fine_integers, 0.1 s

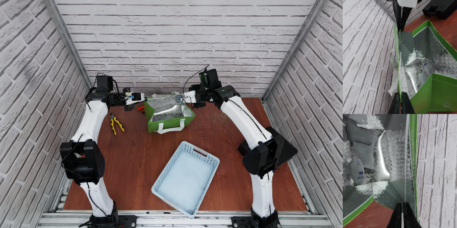R 504 -22 271, 58 49 -65, 69 13 71, 2. L 471 188 286, 39 -85 -36, -77 -9 -63, 2. Camera -103 59 886, 63 0 -78, 1 -100 1
50413,-2161,27080,15425,21944,11902,160,47137,18759,28639,14242,-19554,16317,199

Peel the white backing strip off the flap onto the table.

50301,-2233,26692,15325,22117,11683,0,47133,18763,28931,14039,-19673,16489,0
